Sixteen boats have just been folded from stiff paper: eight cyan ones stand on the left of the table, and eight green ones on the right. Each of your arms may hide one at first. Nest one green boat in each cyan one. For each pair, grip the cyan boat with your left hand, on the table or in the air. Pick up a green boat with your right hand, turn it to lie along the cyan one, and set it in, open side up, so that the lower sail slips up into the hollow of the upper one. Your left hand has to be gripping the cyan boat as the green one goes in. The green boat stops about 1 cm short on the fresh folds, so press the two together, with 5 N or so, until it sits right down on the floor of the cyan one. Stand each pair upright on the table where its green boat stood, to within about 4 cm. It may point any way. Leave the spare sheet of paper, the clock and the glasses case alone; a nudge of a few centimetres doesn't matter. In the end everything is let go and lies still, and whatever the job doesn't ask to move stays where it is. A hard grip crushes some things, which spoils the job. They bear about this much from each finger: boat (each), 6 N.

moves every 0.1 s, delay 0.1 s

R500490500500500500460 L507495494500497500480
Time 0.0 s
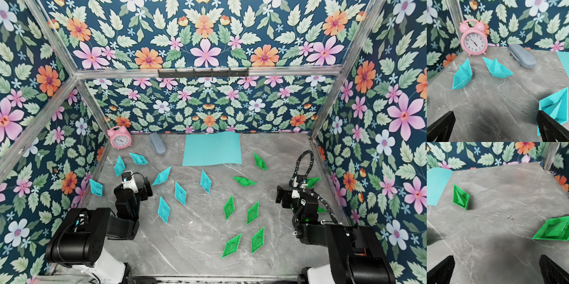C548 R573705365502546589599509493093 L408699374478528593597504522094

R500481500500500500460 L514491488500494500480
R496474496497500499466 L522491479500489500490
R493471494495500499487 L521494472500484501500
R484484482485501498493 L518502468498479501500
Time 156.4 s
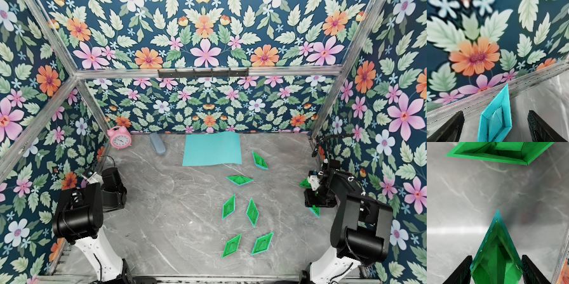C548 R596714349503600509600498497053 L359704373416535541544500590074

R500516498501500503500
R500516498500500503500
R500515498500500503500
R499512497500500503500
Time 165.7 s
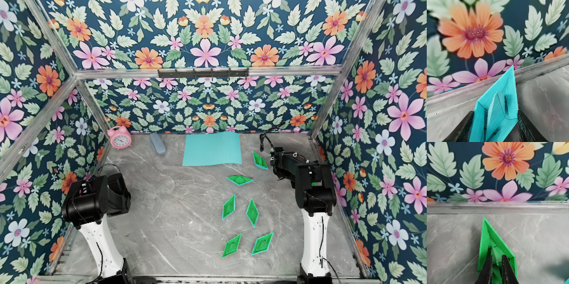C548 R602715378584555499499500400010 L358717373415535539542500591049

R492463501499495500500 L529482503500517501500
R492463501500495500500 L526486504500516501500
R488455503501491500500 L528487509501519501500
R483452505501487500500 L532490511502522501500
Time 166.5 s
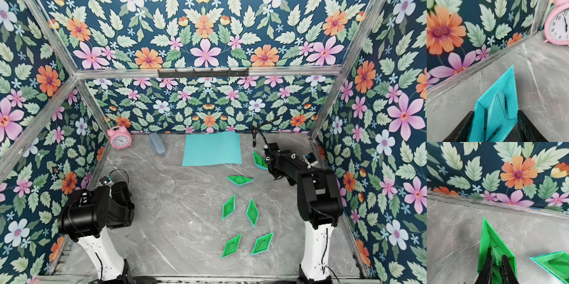C548 R591700378582555516521498402010 L377713372435538566571501570049

R463473514503473500500 L546490514504530502500
R462475516503472500500 L546489513505530502500
R461476517504472501500 L547488513505530501500
R460476518505471501500 L548488512505530501500
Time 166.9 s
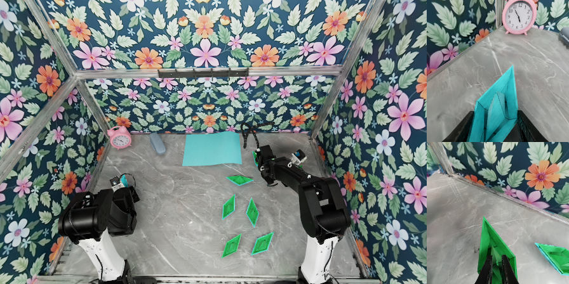C548 R579697379574556536547495412010 L391714373456539581588501547049

R459477518506471502500 L549488512505531501500
R458478519506471502500 L550489511505531501500
R456478520507471502500 L550491509505531502500
R455479519507471502500 L551491508505531501500
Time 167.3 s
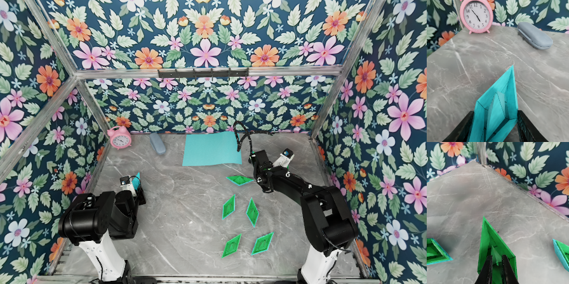C548 R568696380561558554570495428010 L404713375481539590598499521049

R455478518507470502500 L551491507505531501500
R455477518507470503500 L551492506504531501500
R454475519508470503500 L551492506504531501500
R452475518508470503500 L551493506504531501500
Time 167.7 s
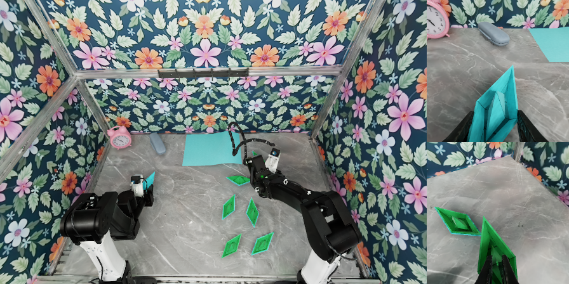C548 R555697383543560568587495451010 L418712375508538592600498492049

R451475517508469503500 L551493506504531501500
R451474516508469504500 L551495505503531501500
R451473516509469504500 L551498503502531501500
R450472516509469505500 L551501502501531501500
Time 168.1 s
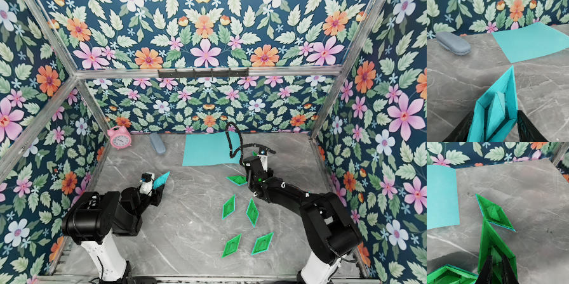C548 R543697385521561576597496477010 L433710377534535587593499464049

R449472515509469504500 L550504501500532501500
R449473514509468504500 L550507499499531501500
R448474514509468504500 L549508498499531501500
R446474515509468504500 L549509496499531501500
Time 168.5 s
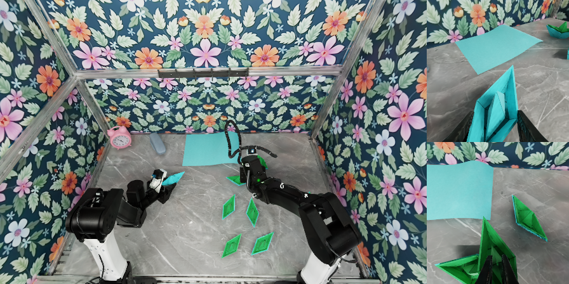C548 R531697386498562579600498504010 L447708378558533575579500439049

R445475515509468504500 L548511496498531501500
R444474515509467505500 L548512495498531501500
R445473514509467505500 L546516494498530500500
R445473514509467505500 L543520493498529500500
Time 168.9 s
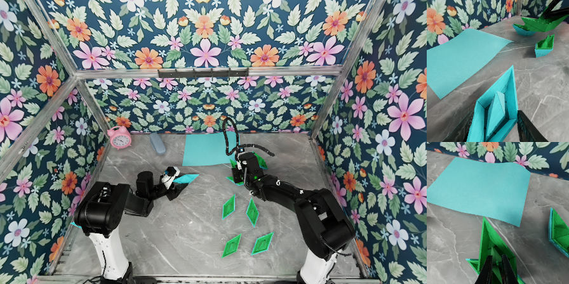C548 R518697388475562574595500532010 L462709379576534555558501419049

R446474512508467505500 L533524492498524500500
R446476510508467504500 L524526492498518500500
R448479507507467504500 L514520493498512500500
R448481504506467503500 L508515495499508500500
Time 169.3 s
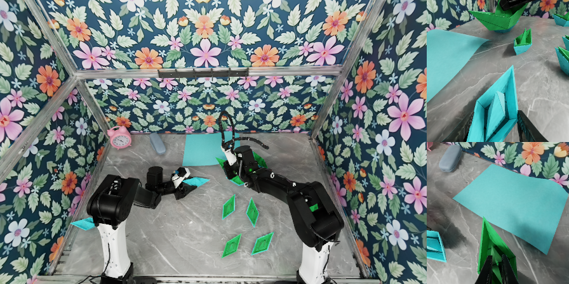C548 R504695392453560565582502557010 L471714378586535538540500409049

R450483502506467503500 L505508497500506499500
R454484501505469503500 L504506499501504499500
R464485499505474503500 L503506499500504499500
R470488498505478503500 L503506499500503499500
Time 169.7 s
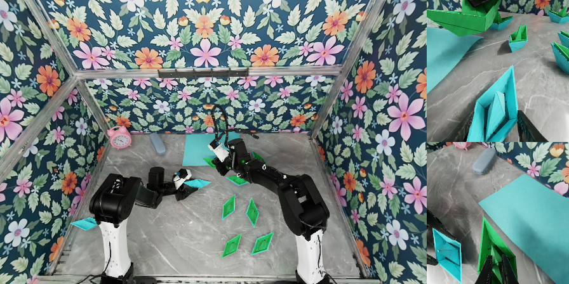C548 R491695394437559550563503577010 L472716377587535535537500407049

R475489498505481503500 L503506499500503499500
R476489500505483503500 L503506500500503499500
R479488501505485503500 L503504500
R482486501505488504500 L502502500
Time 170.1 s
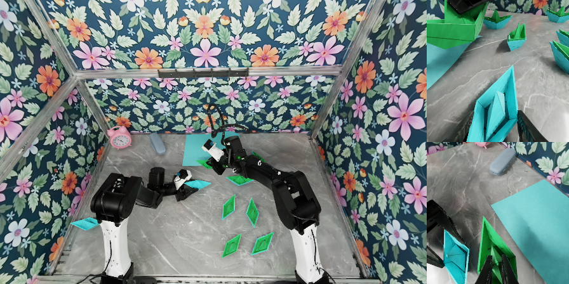C548 R485696394430559540551503586010 L473717377588535533536499407049

R485488500505490504500 L501502499
R487490501505491504500 L500502499
R488491502505492504500
R488491503505493504500
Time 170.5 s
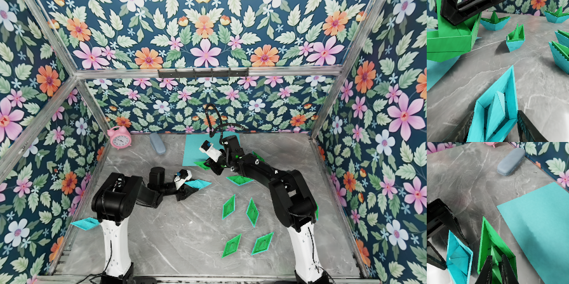C548 R483698394427559535546504589010 L473717377588534533535500406049

R489487503505494504500
R490484504506494504500
R491482504506495504500
R492482504506495504500
